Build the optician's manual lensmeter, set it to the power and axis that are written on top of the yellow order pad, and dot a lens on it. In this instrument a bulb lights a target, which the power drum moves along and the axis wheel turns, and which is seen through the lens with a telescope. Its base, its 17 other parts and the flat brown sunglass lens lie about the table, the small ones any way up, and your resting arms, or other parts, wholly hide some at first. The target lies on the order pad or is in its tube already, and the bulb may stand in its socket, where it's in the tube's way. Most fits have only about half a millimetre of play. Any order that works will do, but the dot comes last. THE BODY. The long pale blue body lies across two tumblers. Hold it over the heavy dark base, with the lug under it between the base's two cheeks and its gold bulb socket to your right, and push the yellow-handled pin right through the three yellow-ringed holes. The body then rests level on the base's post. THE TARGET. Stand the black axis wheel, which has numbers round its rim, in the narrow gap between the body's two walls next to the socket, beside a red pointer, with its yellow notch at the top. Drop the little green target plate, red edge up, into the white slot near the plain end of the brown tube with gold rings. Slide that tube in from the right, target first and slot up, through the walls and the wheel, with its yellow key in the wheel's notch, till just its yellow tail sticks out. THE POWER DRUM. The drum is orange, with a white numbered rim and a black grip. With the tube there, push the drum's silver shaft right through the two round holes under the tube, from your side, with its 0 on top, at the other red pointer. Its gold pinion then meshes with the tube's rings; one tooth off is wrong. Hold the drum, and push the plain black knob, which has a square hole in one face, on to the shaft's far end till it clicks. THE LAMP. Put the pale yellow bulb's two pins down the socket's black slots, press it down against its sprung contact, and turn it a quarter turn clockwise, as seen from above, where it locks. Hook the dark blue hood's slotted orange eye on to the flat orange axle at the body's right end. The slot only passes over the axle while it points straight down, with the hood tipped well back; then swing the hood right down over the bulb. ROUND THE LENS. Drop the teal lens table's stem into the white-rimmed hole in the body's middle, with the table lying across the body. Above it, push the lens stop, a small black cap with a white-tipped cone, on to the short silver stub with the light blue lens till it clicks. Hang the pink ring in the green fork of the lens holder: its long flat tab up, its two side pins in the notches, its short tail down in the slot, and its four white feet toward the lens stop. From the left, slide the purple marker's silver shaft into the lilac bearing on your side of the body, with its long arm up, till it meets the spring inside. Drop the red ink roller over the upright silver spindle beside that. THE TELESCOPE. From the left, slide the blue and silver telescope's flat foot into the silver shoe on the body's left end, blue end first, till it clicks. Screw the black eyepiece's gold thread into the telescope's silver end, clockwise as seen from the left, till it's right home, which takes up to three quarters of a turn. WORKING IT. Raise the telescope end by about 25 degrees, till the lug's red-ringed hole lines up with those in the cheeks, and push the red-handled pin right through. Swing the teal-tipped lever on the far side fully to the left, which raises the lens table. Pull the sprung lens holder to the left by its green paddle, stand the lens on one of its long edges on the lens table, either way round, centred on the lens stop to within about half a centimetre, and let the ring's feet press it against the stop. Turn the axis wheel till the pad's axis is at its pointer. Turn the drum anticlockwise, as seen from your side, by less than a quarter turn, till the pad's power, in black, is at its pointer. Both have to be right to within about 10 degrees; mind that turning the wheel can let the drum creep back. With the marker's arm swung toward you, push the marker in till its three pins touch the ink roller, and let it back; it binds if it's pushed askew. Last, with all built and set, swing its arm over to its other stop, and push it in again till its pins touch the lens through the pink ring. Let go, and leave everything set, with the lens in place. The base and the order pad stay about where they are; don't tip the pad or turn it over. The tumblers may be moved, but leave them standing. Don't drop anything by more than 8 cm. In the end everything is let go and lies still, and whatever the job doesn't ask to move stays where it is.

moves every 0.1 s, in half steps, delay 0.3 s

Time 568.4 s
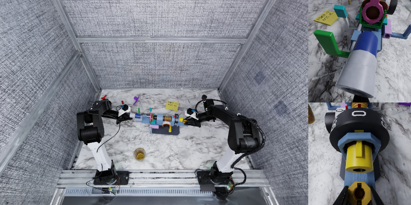C550 R554692365420559507509500600028 L463692372586551508512495401000

R486496502 L515468501507502490500
R486496502 L515470501506502489500
R486494502 L513474500504502488500
R486494502 L513476500504502488500
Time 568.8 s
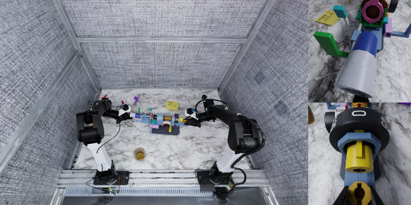C550 R554692365420559507509501600028 L463691373585552509511498401000

R486494502 L513476500504502488500
R484494501 L513476500504502488500
R484494501 L512476502504500488500
R484494501 L513476500504500488500
R484494501 L513478500504502488500
R484494501 L513480500502502488500
R484494501 L513480500501500489500
R484494501 L512480502501500489500
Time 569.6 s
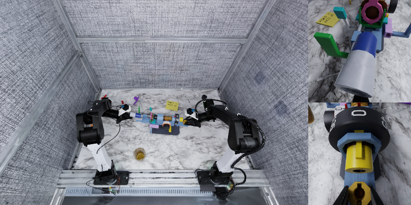C550 R554692365420560507509501600028 L463690373585552509511500401000

R484494501 L513480500501500489500
R484494501 L511482501501500489500
R484494501 L512482499501502489500
R484494501 L512482499501502489500
R484494501 L513482500501500489500
R484494501 L512482499501500489500
R484492501506498501490 L511482501501500489500
R484492501 L512482499501502489500
R488494501 L504484502501500489500
R492494503 L495488502501500489500
R495496502 L485488503501500489500
R497496501 L473490504499500488500
R497496501 L466486509499500493514
R497496501 L462488512496502498512
R497496501 L470492514495506506530
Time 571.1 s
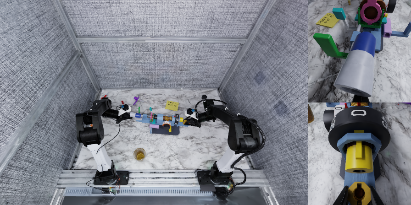C550 R554692365420560507509501600028 L463689372585552509510501400000

R496496503 L477494513493508514521
R496494503 L480504508490510520530
R496494503 L477524501486510527519
R497494501 L474542498484510526511
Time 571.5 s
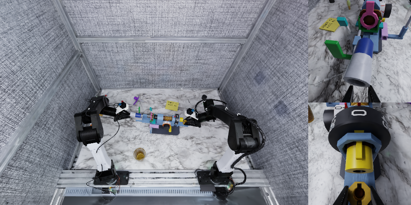C550 R555692365421560507509501600028 L461683374586551508507504400027

R497494501 L473560495482510527500
R497494501 L473570495483512525500
R497496501 L474572498483512525500
R497496501 L469570499485510524500
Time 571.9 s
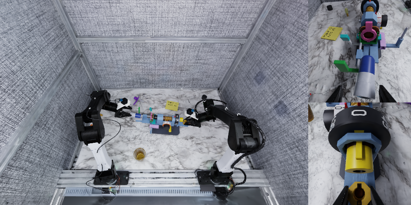C550 R554692365421561507509500600028 L464675375586552504501507400051

R497496501 L469568499487510525500
R497496501 L470568498487510525500
R497496501 L469568499488510523500
R497496501 L463568501488506523500
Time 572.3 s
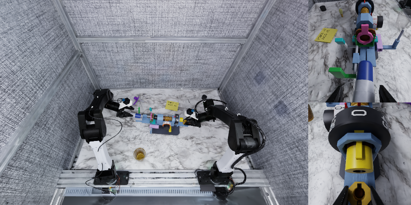C550 R554692365421561507509499600028 L467676374585552498495505400051

R497496501 L458568503488504523500
R496496503 L455568504488502523500
R497496501 L455568504488502523500
R497496501 L455568504487500525500
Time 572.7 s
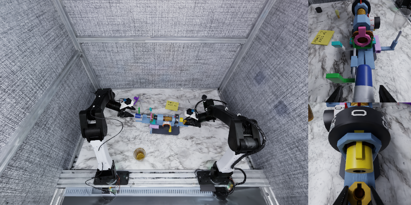C550 R554692365421561507509499600028 L469676373585552495491506401051

R497496501 L461562502488502523500
R496496503 L464546499492500520500
R497496501 L473530500496502516500
R497496501 L484516496498502512500
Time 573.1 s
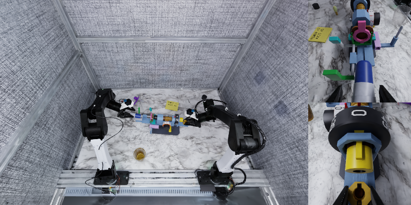C550 R554692365421561507509499600028 L468680374584554493490503401051

R497496501 L493510496499502506500
R497496501 L497506496
R497498501
hold
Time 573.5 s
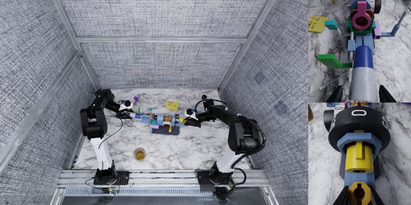C550 R554692365421561507509499600028 L464684374580560492490500401051

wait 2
R496498500 L503502499
R493496501 L505504498
R493496501500500500490 L506504497501498498500
R493496501 L509506496
R495496502499498497490 L509504496
